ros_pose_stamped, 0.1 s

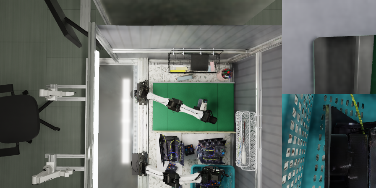R 570 -335 104, 51 -13 -85, 11 -97 22, 32. L 487 166 54, 10 25 -96, 97 -25 4, 91. Camera 19 247 1993, -2 3 -100, 100 0 -2
right_pose: {position: {x: 0.5705, y: -0.3351, z: 0.1038}, orientation: {x: 0.959, y: 0.079, z: 0.256, w: 0.091}}
right_gripper: {position: 0.0323}
left_pose: {position: {x: 0.4870, y: 0.1661, z: 0.0539}, orientation: {x: -0.781, y: -0.609, z: -0.116, w: 0.068}}
left_gripper: {position: 0.0910}

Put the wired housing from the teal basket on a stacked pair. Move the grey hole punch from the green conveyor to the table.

right_pose: {position: {x: 0.5705, y: -0.3351, z: 0.1038}, orientation: {x: 0.959, y: 0.079, z: 0.255, w: 0.092}}
right_gripper: {position: 0.0000}
left_pose: {position: {x: 0.4864, y: 0.1663, z: 0.0528}, orientation: {x: -0.782, y: -0.610, z: -0.113, w: 0.066}}
left_gripper: {position: 0.0510}
